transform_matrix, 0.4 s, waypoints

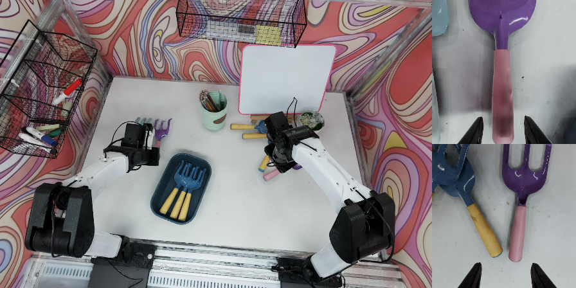R 344 -191 106, 16 -14 -98, -80 -60 -5, 48. L 345 274 42, 39 -8 -92, -1 -100 8, 42. Camera 35 18 857, 42 2 -90, 9 -100 2
right matrix: 0.582 -0.797 0.163 0.344 -0.785 -0.603 -0.142 -0.191 0.211 -0.046 -0.976 0.106; gripper: 0.048
left matrix: 0.922 -0.011 0.387 0.345 0.020 -0.997 -0.078 0.274 0.387 0.080 -0.919 0.042; gripper: 0.042

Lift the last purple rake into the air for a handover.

right matrix: 0.550 -0.827 0.121 0.339 -0.801 -0.563 -0.204 -0.206 0.237 0.015 -0.971 0.108
left matrix: 0.925 0.006 0.380 0.324 0.039 -0.996 -0.077 0.286 0.378 0.086 -0.922 0.100; gripper: 0.043
